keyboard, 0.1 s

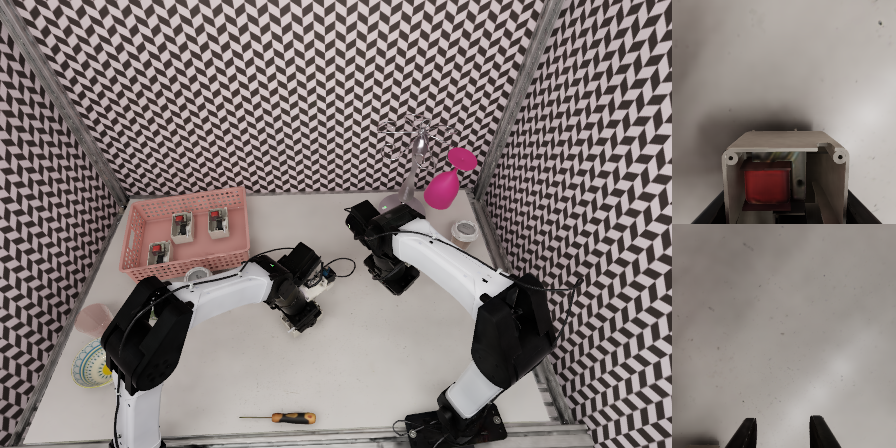R 129 720 443, 20 96 18, 65 1 -76, 33. L -78 838 426, 20 96 17, 64 0 -77, 56. Camera 874, 0 76 65, 100 0 0

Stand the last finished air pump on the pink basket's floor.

R> x1 L> a14 r26 w10 q3 x41
